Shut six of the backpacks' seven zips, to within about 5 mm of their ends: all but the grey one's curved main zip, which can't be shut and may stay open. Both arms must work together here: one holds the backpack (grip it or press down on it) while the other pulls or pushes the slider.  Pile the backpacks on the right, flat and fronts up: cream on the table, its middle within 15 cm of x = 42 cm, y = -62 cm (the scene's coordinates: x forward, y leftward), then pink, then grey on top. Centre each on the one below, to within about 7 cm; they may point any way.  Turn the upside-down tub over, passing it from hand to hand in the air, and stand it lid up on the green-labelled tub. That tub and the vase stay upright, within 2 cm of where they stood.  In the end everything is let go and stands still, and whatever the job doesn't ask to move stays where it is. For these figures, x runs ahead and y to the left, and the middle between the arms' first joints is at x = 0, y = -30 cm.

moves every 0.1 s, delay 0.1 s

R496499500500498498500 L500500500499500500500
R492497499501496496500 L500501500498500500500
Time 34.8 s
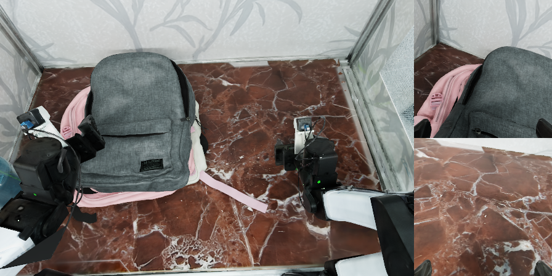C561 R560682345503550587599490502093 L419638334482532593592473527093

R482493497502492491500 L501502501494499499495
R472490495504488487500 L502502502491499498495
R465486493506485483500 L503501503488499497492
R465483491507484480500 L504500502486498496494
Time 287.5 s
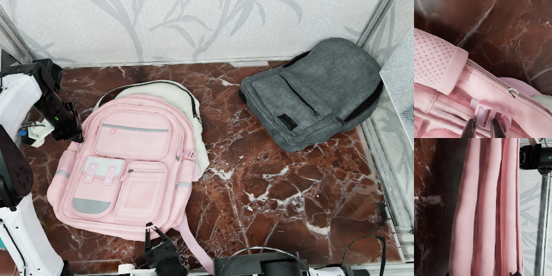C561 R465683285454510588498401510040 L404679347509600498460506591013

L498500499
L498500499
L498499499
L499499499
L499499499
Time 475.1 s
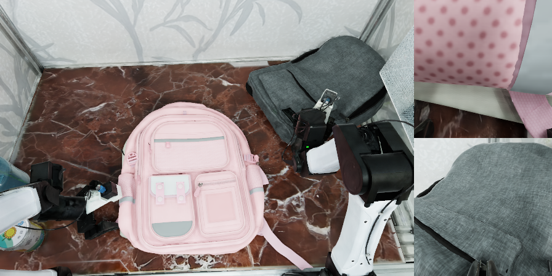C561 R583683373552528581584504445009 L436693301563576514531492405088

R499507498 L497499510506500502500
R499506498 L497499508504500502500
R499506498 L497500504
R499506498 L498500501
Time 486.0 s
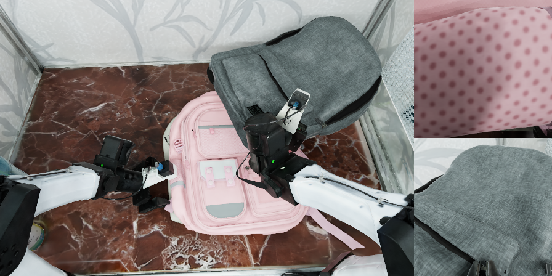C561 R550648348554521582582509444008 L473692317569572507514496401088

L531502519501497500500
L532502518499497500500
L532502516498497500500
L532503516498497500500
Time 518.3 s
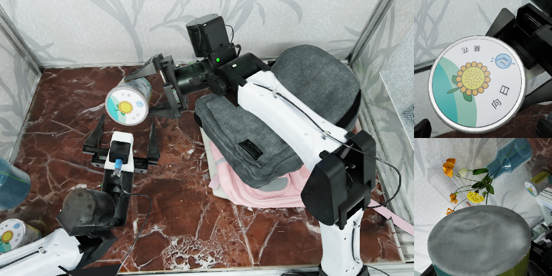C561 R462616336406524475534577445076 L458622328514476596595529494093

L503476514508505493500
L503479509506504494500
R499502499 L500481508506502494500
R499504498 L498481508505501494500
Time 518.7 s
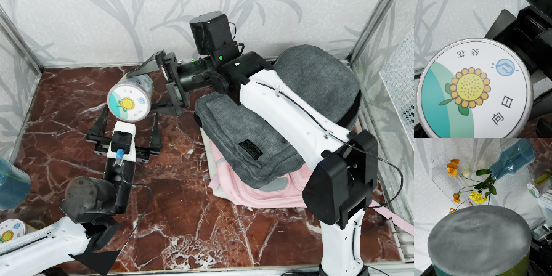C561 R463615338405523477532578446076 L460620332517474595595529491093

R498504497 L497481509505501493500
R498505497 L496479509505500493500
R498505497 L494477507506500492500
R498505497 L493475507506499492500
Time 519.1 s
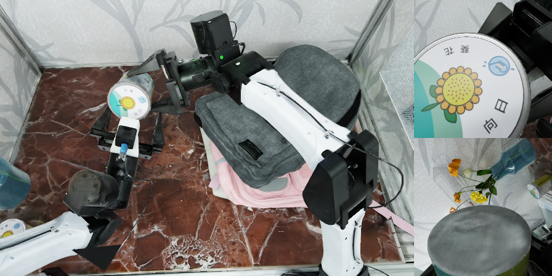C561 R463615338405522477531579447076 L462621335519476595594531489093

R498505497 L493474506507499491500
R498504498 L492474505507499491500
R498504498 L492474503507499490500
R498504497 L491473502507498491500
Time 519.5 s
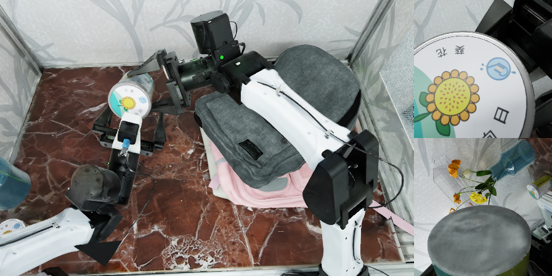C561 R463615338405523478532579447076 L462621336520477595594531488093

R498503497 L491473501508498491495
R498503497 L491473501508498491495
R498503497 L491473501508498491495
R498504496497499499500 L491474501508498491490
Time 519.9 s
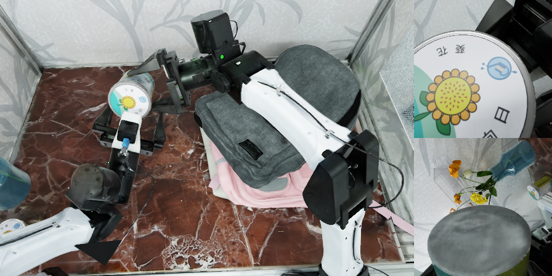C561 R464614339405523478531579448076 L462621336520476595594531488092

R498506495497499499500 L492476500507499491495
R498508494496499499500 L493477498507499492490
R498509494495498498500 L494478497507499493490
R498512494494498498500 L494480497506499493490
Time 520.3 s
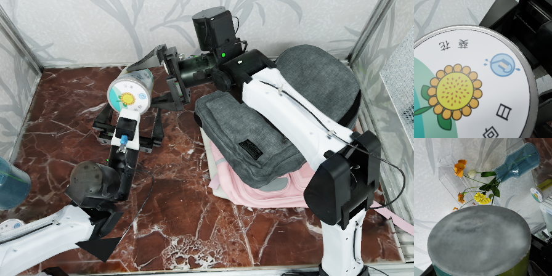C561 R464612339404521480528582451076 L462620337520475595595528488084

R497514494493498497500 L494481497506498495490
R497516493492498496500 L494482497506498496490
R497517493492498496500 L494482496506498496490
R497518493492498496500 L495483496506499497490
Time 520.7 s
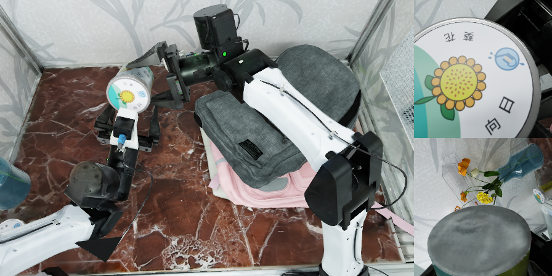C561 R464611340404520481527584452076 L461619337519475595596526488075

R497519493491498495500 L495483496506499497490
R497520493491498495500 L495484496506499497490
R497521492490497495500 L496484496506499498490
R497522492490497495500 L496484496506499498490
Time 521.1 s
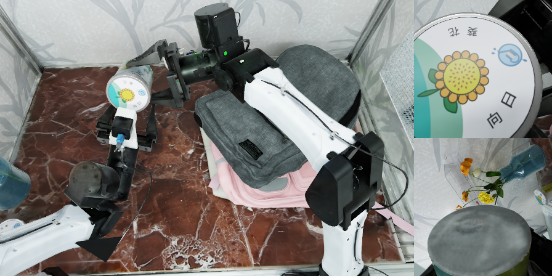C561 R464610340404520482526585454076 L461619337518474595596525488064

R497523492489497494500 L496485496506499498490
R497524492489497494500 L497485496505499498490
R496524492489497494500 L497485496505500497490
R496525493489497494500 L498486496505500497490
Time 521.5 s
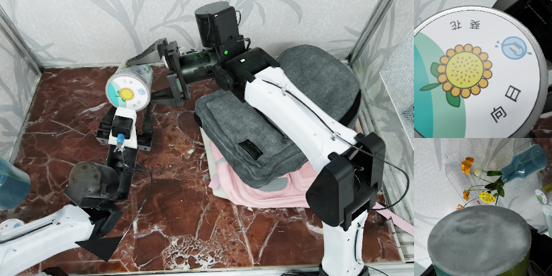C561 R464609339404520481526585454076 L460619337517474595596526490051

R497527493489498494500 L499486496505501497490
R496528493489498494500 L499487496505501497490
R497530494488498494500 L499488496504501498490
R496532495488498493500 L499489497504501498490
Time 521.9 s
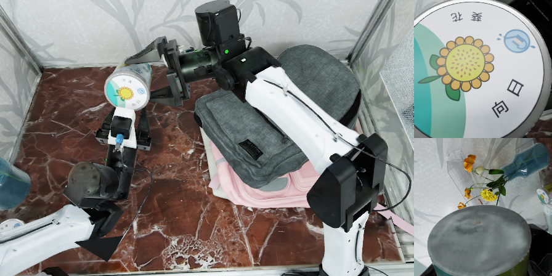C561 R464607339404519481525586456076 L460617337517472595596526491038

R496534496487498493500 L499491498503500498490
R496536497487498492500 L500492498502500499490
R496536498487498492500 L501493497502501499490
R496537499487499492500 L504495497502502500490
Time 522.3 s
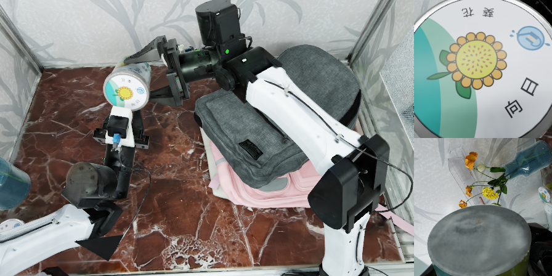C561 R464606338404518481525586456076 L459616337514471595597525493024

R496538499487499492500 L504495497502502500490
R496539500487499491500 L504495497501502500490
R496540500487499491500 L504496497501502500491
R496540501486500491500 L503496498501502500493
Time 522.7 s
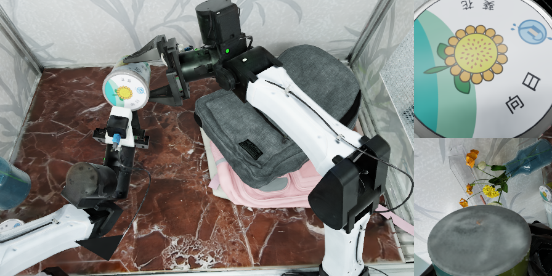C561 R464605337404517480525587457076 L459616337515470594597525493010

R496542501486500491500 L502497498501501500495
R496543502486500491500 L503498499501502500495
R496544503486500490500 L503500499
R496545503486500490500 L502500500
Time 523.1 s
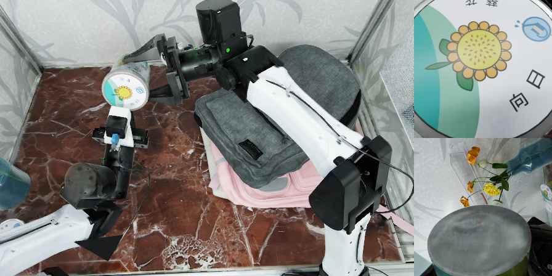C561 R464604337404517479524587457076 L459615337515470594597524493000

R496545504486501490500 L503500500
R496545504486501490500 L503500499
R496545504486500490500 L503500499
R496545504486500490500 L503500500
R496545504486500490500 L502500500
R496545504486501490500 L502500500
R496546504486501490500 L503501500
R496546504486500490500 L503501499
R496546504486501490500 L503501500
R496546504486501490500 L502501500
R495546504486500490500 L502501500
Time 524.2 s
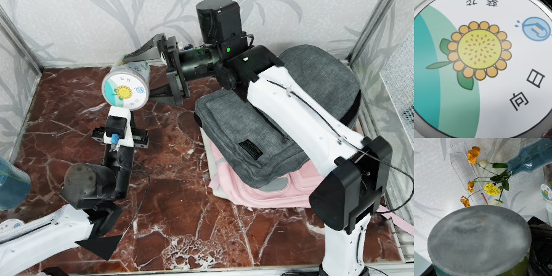C561 R464604337404517479524587457076 L459615337515469594597524492000

R495547504485500490500 L502502500
R495547504485501490500 L501502500
R495547504485501490500 L501502500
R495547504486500490500 L501502500
R496537504489500492500 L501502500
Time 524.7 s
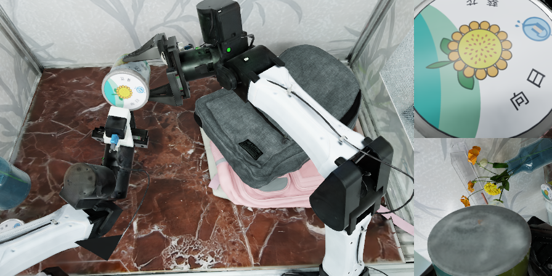C561 R464603336404517479524587457076 L459615337516469594597524492000

R497527503491500494500 L501502501
R498517502494500496500 L501502501
R499508502497500498500 L501503501
R499506502498500499500 L499506498
R499505503498500500500 L498512495497499502500
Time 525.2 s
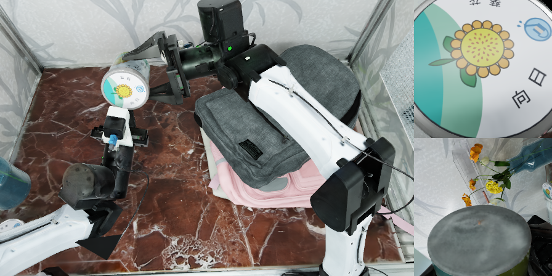C561 R465601336404515479523588459076 L459612336517465592597523491000

R499508505 L496516487496498503516
R498511506497501498500 L494519480496497503516
R497514508497502497500 L494520477497497504536
R497517513498504497500 L496521478497497505525
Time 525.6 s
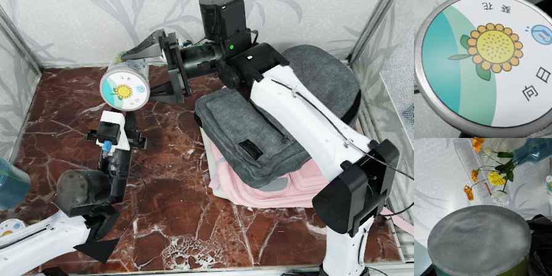C561 R465599332405513473524588459076 L460609330519460590597521489026

R498518518498506497500 L493519482497495506537
R498517522500508497500 L498519481497496507524
R498517524501509497500 L502515483498498507536
R497517525502510497500 L508513485499501506523
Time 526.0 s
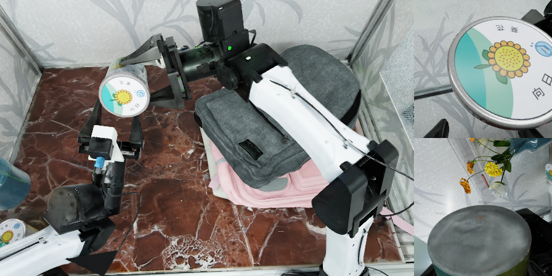C561 R466599330406512468526586456076 L456607325513456589598521496071

R496517526504511497500 L511513488499503506513
R496517525504510497500 L512516492498503507500
R499514526506509499500 L501523501494497507500
R503505523506507501500 L499533510489493508509
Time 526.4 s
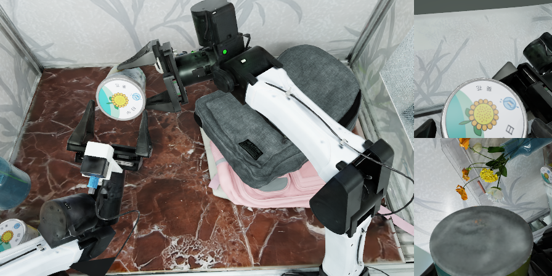C561 R462606332405518473529582451076 L459595316519440578598517489084

R505489512508504503500 L505548518483492513509
R507476505509502506500 L510557523480492516506
R505474500508500506500 L511558525479491517500
R504476497507499505500 L510559526479491517500
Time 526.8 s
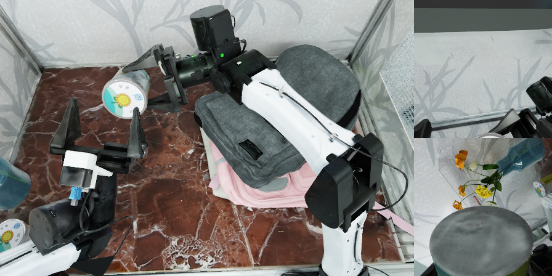C561 R463609337404519478528584452076 L458591313518435574598515489093

R503479494504498504500 L509560527479491516500
R503482494503498503500 L508561528478491516500
R503487494502499502500 L507562528478491515500
R502491494 L507562528477490515500
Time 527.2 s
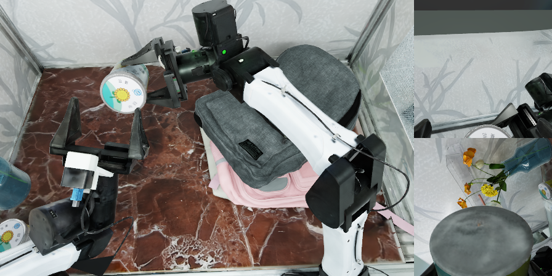C561 R463605337404517478525586456076 L459590312519434573598516489093

R502496496 L507562528477490515500
R500500498 L507561528478491514500
R499504500 L507557526479492514500
R499506501 L506545522482493511500
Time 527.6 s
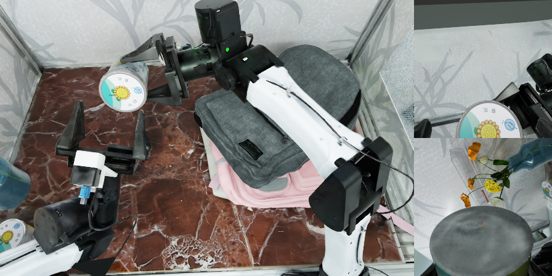C561 R464603335404516478524587458076 L459598315519441578598520491093

R499506501 L504532517486495509500
R499505501 L505525514489497508500
R499505501 L507521511491498507500
R499505501 L507516508493499506500
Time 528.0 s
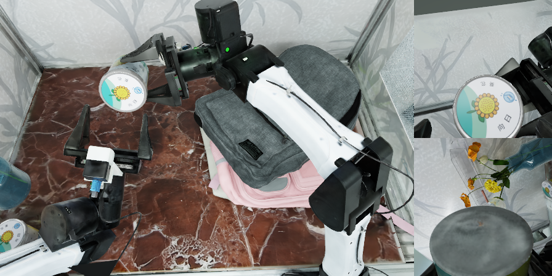C561 R464603335404516478524587458076 L459603318518448584597523494093

R499505501 L506511506495500505500
R499505501 L505508504497501504500
R499505501 L503504502
R499505501
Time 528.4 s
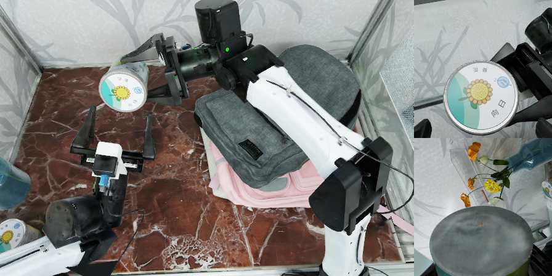C561 R464603335404516478524587457076 L460606320519453586596526493093

R499505501 L502498498
R499505501 L501497498
R499504501 L501497498
R499504501 L500497498
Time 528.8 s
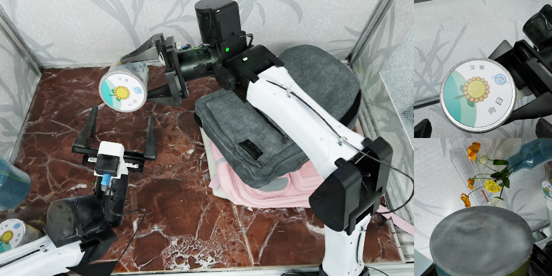C561 R464603335404516478525587457076 L461606320520453586596527493093

R499504501 L500497498
R500504501 L499498499
R499504501 L498498499
R500503501 L499498499
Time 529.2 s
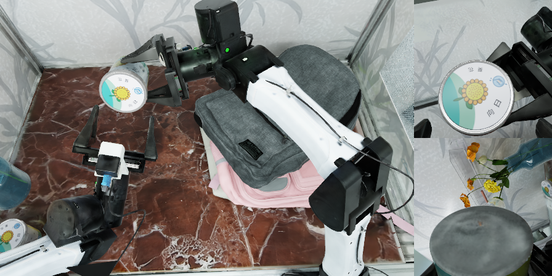C561 R464604335404517478525586456076 L461606320521453586596528492093

R499501501 L499498499
L499497499
L498498499
L499498500
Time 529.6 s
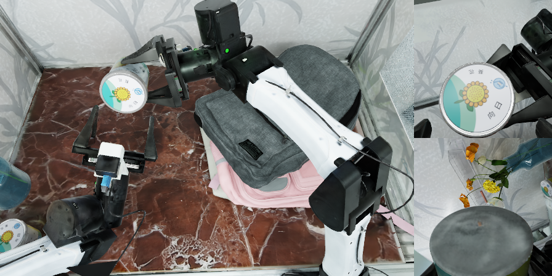C561 R464604335404517478525586456076 L461606320520453586596527492093

L499499500
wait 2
L499498503
L499496506
L499492512
L500489518
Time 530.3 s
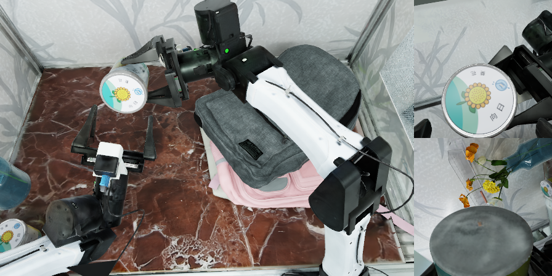C561 R464604335404517478525586456076 L460605320520452586596527493093

L503486521
L507489523
L510493524497502501500
L509493525497501501500
